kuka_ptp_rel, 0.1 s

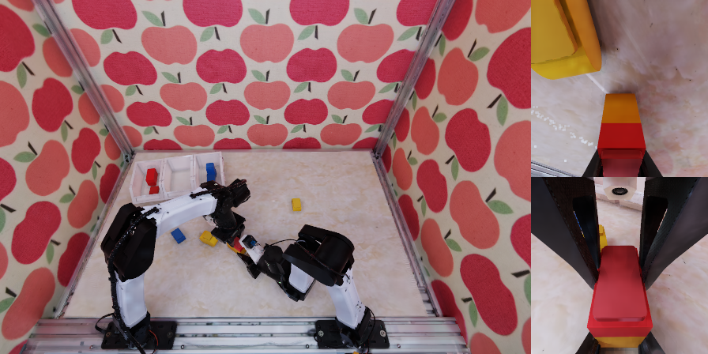R joints 53 116 22 74 0 0, 247 18 18, 57 74 -35, 79 -61 0, 31. L joints -39 112 85 -62 10 -93, 268 46 57, -10 -15 -98, 80 -60 1, 31. Camera -132 -66 873, 64 1 -77, 0 -100 -1

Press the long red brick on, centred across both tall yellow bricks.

R: PTP_REL {A1 0.02, A2 0.01, A3 0.00, A4 0.07, A5 -0.02, A6 -0.03}
R: GRIP(55.4)
L: PTP_REL {A1 -0.01, A2 -0.27, A3 -0.27, A4 0.39, A5 -0.14, A6 0.00}
L: GRIP(61.8)
